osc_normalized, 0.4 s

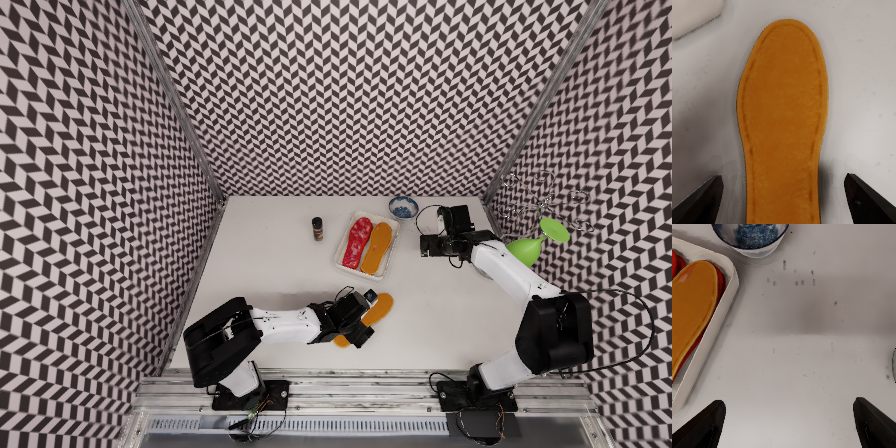R 398 -248 138, 54 1 -84, 3 -100 1, 90. L 195 7 29, 36 -42 -83, -76 -65 0, 90. Camera -116 69 889, 63 1 -78, 0 -100 -1

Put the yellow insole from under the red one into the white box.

[0.000, 0.000, 0.000, 0.000, 0.000, 0.000, -0.94, 0.000, 0.000, -0.077, 0.000, 0.000, 0.000, -0.94]
